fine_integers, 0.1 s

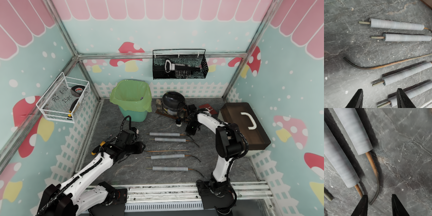R 345 -214 56, 6 9 -99, 87 -49 0, 30. L 235 121 123, 40 -45 -80, -21 -90 39, 44. Camera -108 29 908, 63 -6 -77, -8 -100 2
34545,-21408,5557,-26651,-15563,-1466,3018,23522,12077,12263,26184,-1571,6180,4363

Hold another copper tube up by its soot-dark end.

33820,-21940,2494,-26557,-15844,-823,2966,24374,11127,14806,23949,3177,6498,5227
